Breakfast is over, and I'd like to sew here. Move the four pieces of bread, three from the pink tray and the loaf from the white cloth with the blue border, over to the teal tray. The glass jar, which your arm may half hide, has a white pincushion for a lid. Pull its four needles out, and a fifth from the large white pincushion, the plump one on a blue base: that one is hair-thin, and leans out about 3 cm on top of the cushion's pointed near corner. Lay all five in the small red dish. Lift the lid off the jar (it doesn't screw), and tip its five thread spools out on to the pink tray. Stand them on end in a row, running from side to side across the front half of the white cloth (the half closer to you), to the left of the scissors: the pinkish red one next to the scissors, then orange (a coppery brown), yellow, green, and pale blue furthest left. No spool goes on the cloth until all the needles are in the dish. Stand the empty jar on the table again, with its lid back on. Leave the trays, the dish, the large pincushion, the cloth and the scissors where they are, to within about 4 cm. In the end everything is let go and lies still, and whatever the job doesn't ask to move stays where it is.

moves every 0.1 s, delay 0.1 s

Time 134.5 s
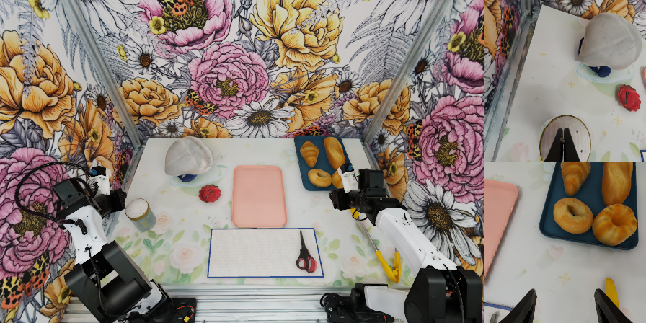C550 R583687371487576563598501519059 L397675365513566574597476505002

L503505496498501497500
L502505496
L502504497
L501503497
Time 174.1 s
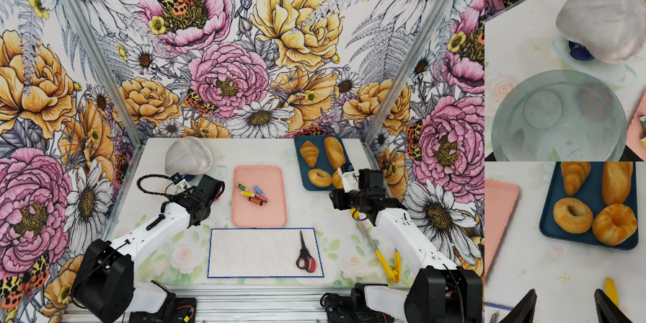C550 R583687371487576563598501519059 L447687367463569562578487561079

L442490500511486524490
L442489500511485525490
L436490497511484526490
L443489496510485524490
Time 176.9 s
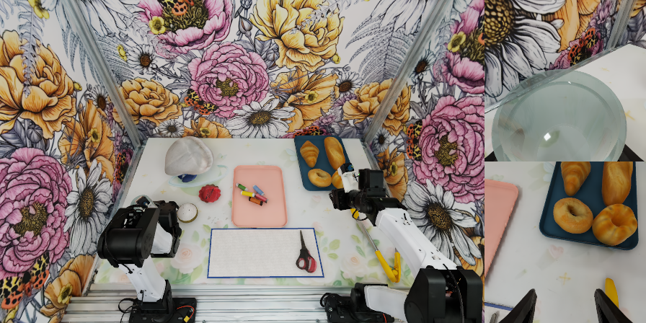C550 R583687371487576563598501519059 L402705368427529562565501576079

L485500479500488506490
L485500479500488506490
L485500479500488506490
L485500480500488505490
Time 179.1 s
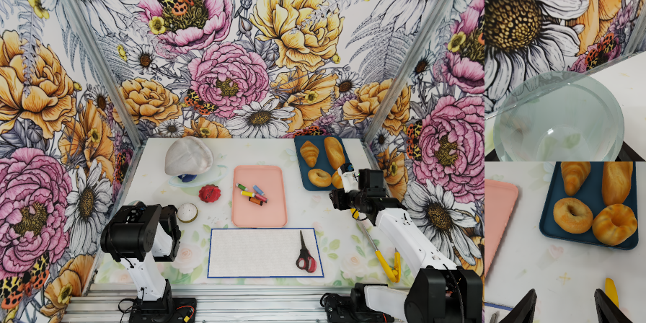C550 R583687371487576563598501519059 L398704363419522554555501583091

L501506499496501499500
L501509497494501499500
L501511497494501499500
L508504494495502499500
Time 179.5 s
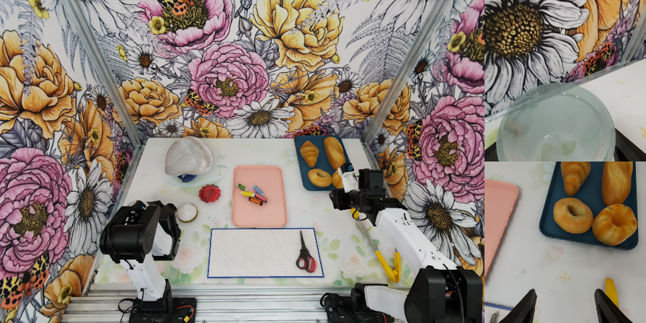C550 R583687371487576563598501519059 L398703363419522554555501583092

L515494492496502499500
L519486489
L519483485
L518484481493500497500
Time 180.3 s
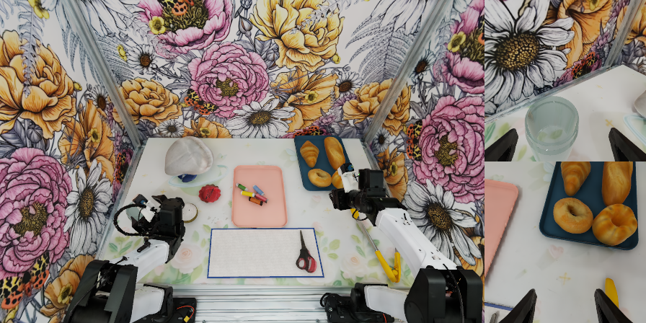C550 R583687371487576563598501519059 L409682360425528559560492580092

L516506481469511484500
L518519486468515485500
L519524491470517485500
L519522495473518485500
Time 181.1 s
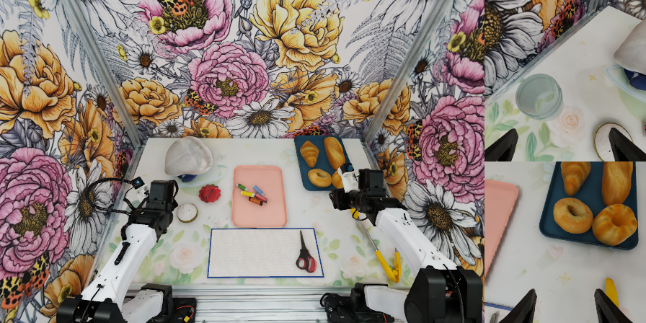C550 R583687371487576563598501519059 L419682358455570555580504560092

L529519507479520485500
L534527509479518486500
L537532509480516487500
L533530507483513490500
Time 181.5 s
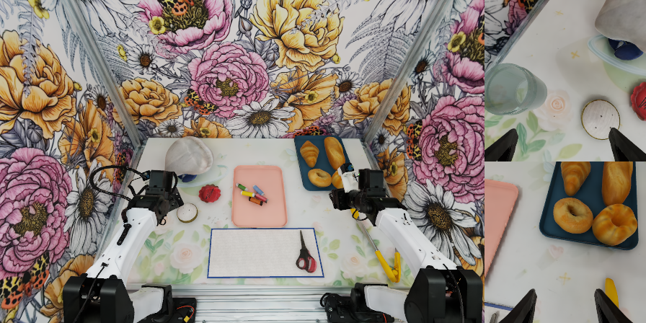C550 R583687371487576563598501519059 L427688362472584546589504546092

L532528508485511491500
L528523508488508492500
L525521509489507493500
L522519506491505494500
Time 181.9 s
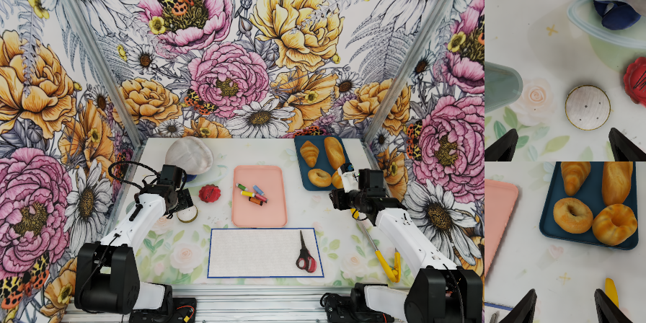C550 R583687371487576563598501519059 L435696364482592536593503537092

L518515504492504495500
L515513503493503495500
L513511503494502496500
L512510502495502496500
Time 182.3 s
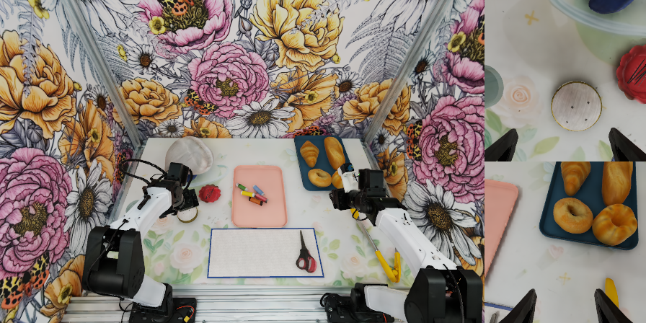C550 R583687371487576563598501519059 L439700366486594531594503534092

L511510501495502497500
L511509501495502497500
L511509502495502497500
L510509501495501497500
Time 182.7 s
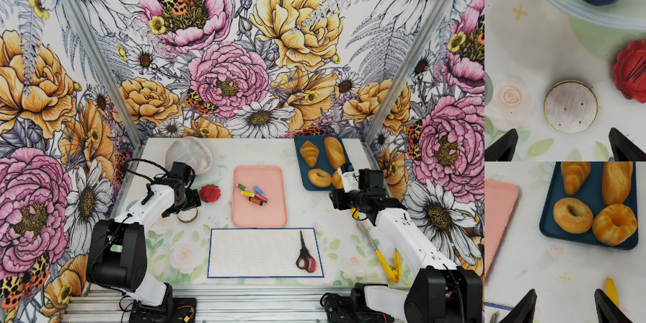C550 R583687371487576563598501519059 L441702366488595529595502532092

L507507500496501497500
L506505499496500498500
L505503499497500498500
L504503500497500498500
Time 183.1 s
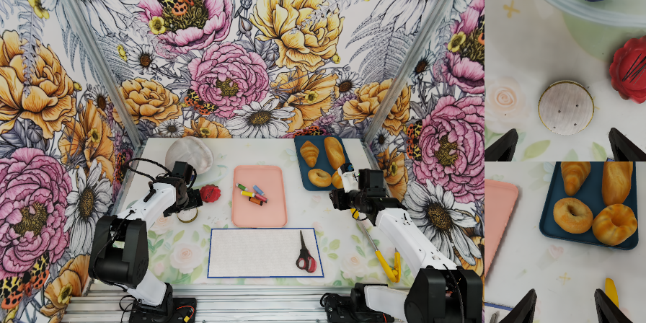C550 R583687371487576563598501519059 L442703367489595528595501531092

L504504498497500498500
L504504498497500499500
L503504498
L502502498
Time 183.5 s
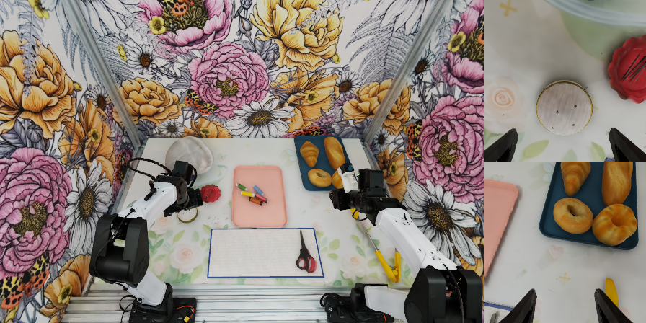C550 R583687371487576563598501519059 L443703367490596526595501531092

hold
hold
hold
hold
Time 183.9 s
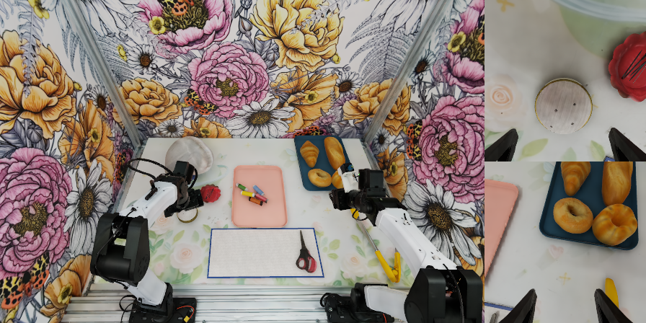C550 R583687371487576563598501519059 L443704366491596525595501531092

L497508503499500499500
L495516506497499498500
L495522506497499499500
L495522506
L497513505
L497513503
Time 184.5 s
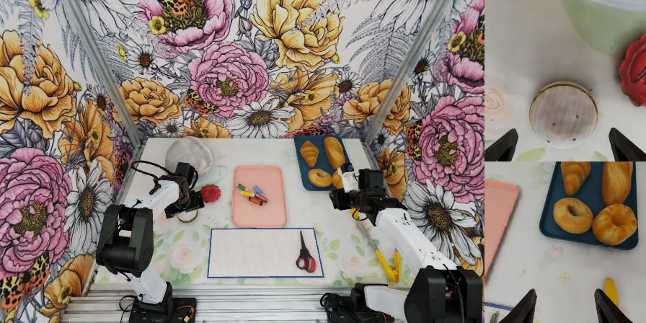C550 R583687371487576563598501519059 L443709368491597522595501532092

L496516499
L496519497
L496516497
L496514497
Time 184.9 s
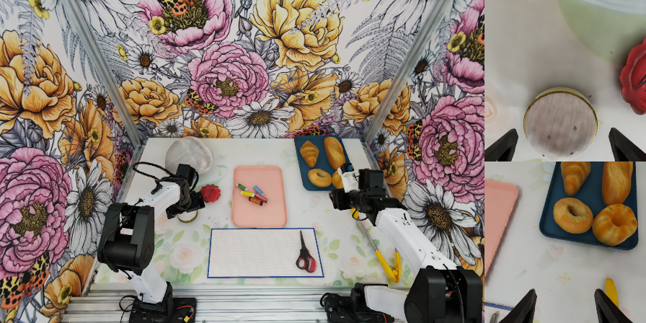C550 R583687371487576563598501519059 L443713368491597522595501532092

L496513498
L496515497
L496516496
L496515496
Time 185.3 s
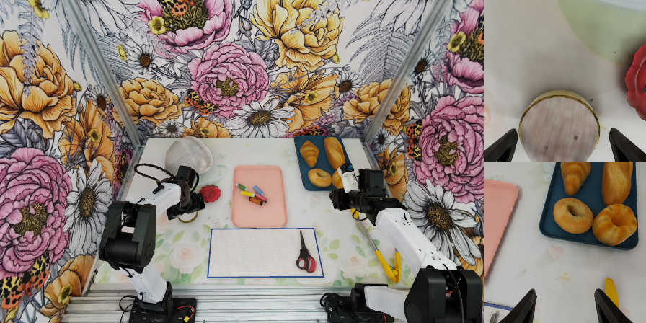C550 R583687371487576563598501519059 L443715369492597523595501532092

L496511496
L496508497
L496507496
L496507495
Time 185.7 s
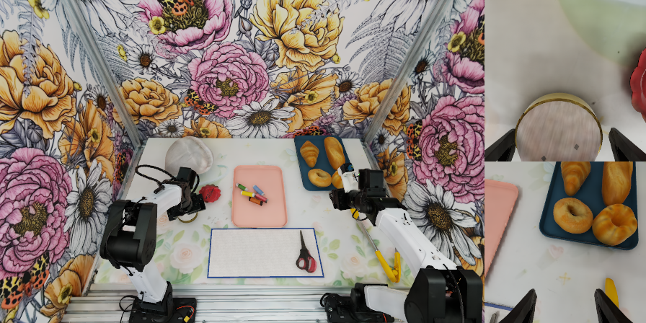C550 R583687371487576563598501519059 L443716369492597523595501532092

L496507495498501500494
L496506496498501500494
L497504498499501500488
L499502498500501500488
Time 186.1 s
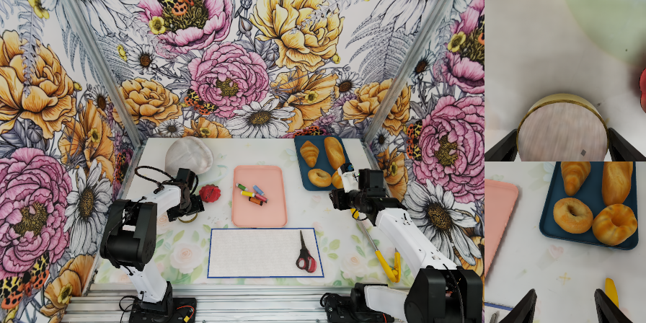C550 R583687371487576563598501519059 L442718368492597522595501532083

L500501499500500500488
L500501498500500500488
L500501498500500500494
L500501498500500500494
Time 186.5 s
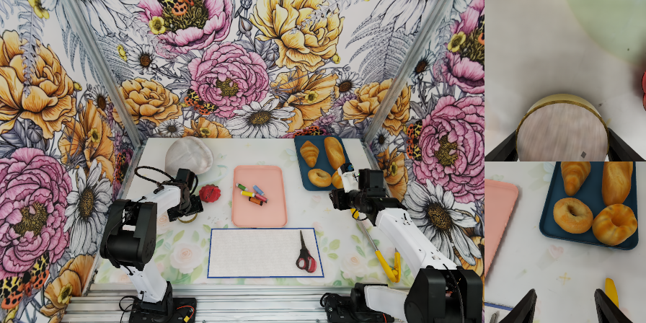C550 R583687371487576563598501519059 L442718368492597522595501532082

L500501498499500500494
L500501498499500500504
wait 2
L501487499501500501500
L502474500502501501500
L502453500504501502500
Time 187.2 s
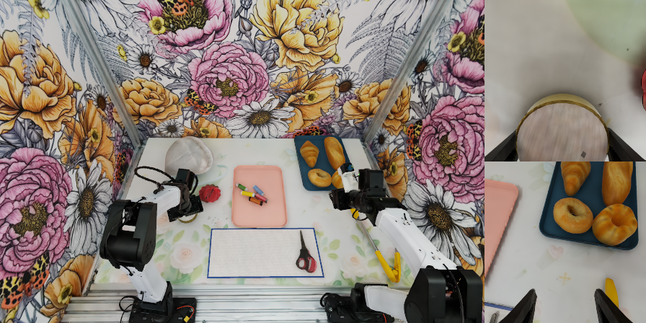C550 R583687371487576563598501519059 L442717367492597521595501531082

L501432504507500502500
L501415511512500503500
L499410511513500503500
L484420501511499504500
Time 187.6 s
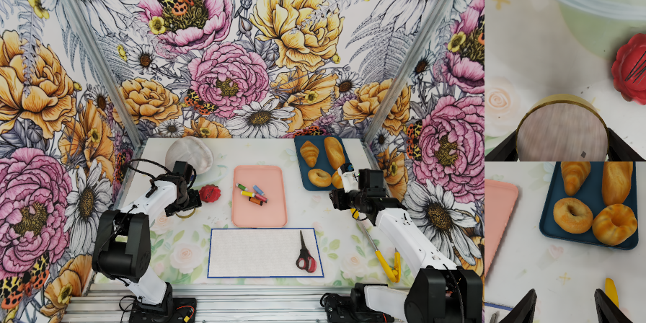C550 R583687371487576563598501519059 L443699369492596528595499530082

L469430491508498505500
L458453485506498505500
L452468485506499505500
L455479487506501504500
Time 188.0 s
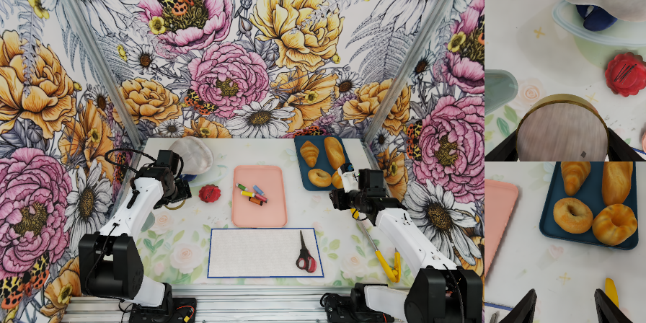C550 R583687371487576563598501519059 L432685365488594532594500534082

L459487487506503503500
L461488489507504503500
L462486492508504503500
L475484500509505502500
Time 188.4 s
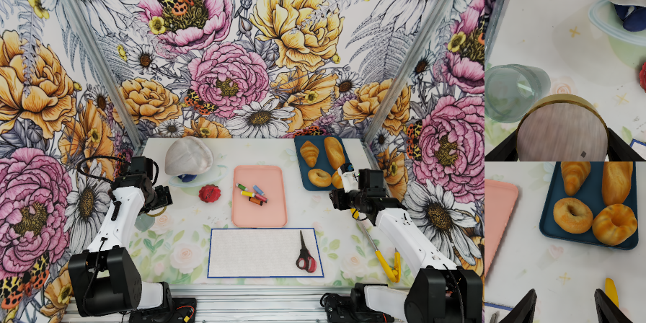C550 R583687371487576563598501519059 L417686358486594531593503536082

L478483504510505502500
L480485504510505502500
L479485503510504502500
L478484503509503503500
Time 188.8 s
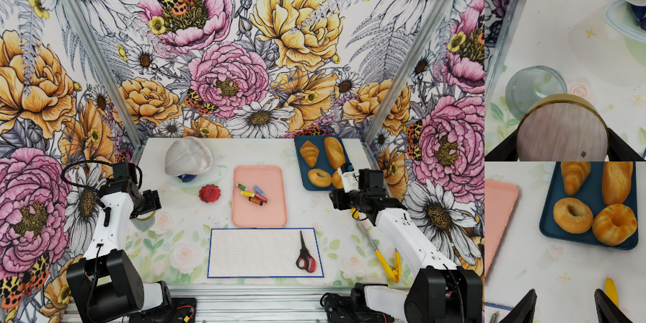C550 R583687371487576563598501519059 L409687355486594532594502535082

L483483506509503503500
L489482508509503503500
L493486508508503503500
L495489508508503503500
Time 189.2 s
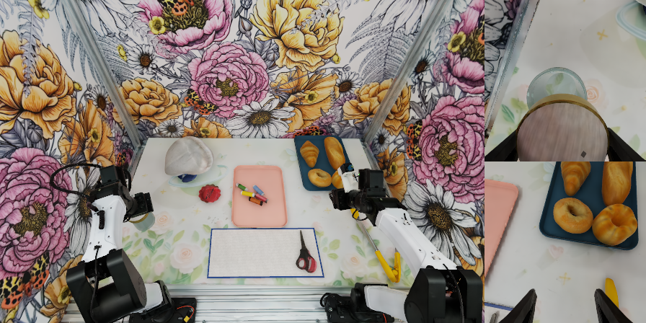C550 R583687371487576563598501519059 L405687354486593534594502533082

L494490508508502502500
L493490508509501502500
L492489510509501503500
L494489510509501503500
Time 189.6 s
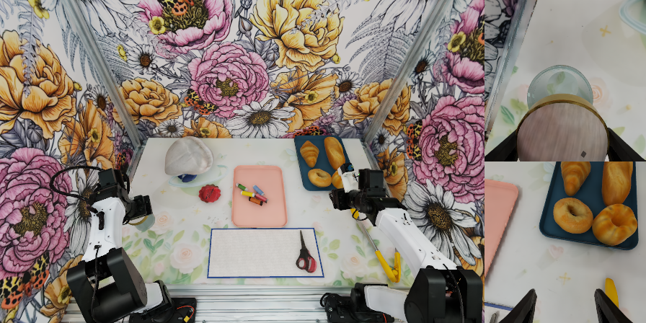C550 R583687371487576563598501519059 L404690353487593534595501532082

L495486511509501503500
L495483511509500503500
L496482511508500503500
L496482511508500503500
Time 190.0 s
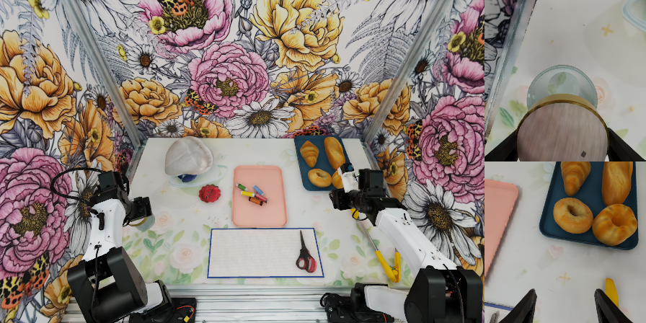C550 R583687371487576563598501519059 L404691353487593534595501532082

L496482510508500503500
L497482510508500503500
L497483509507500502500
L498487508505500502500
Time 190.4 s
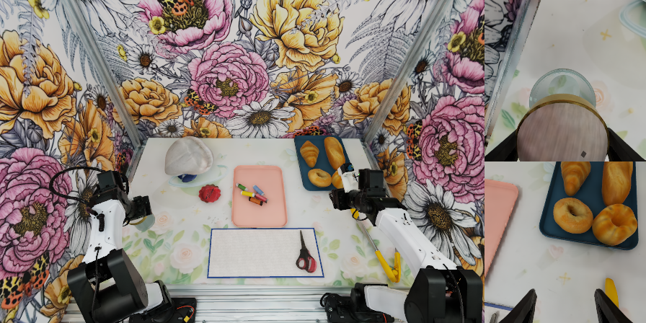C550 R583687371487576563598501519059 L403689354486591538595502532082

L498491506503500501500
L498493505
L499496503
L500498502
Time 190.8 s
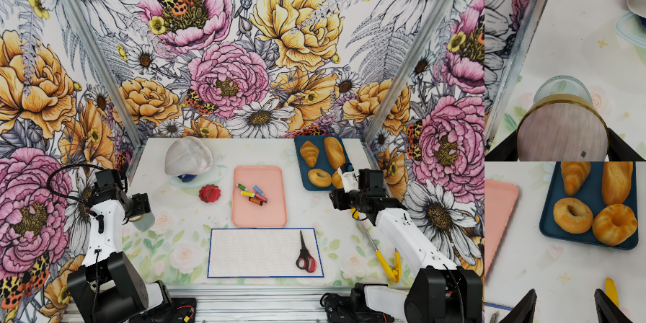C550 R583687371487576563598501519059 L403687356485590540595502532082

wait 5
L499506501
L497510503
L497515505
L498519505
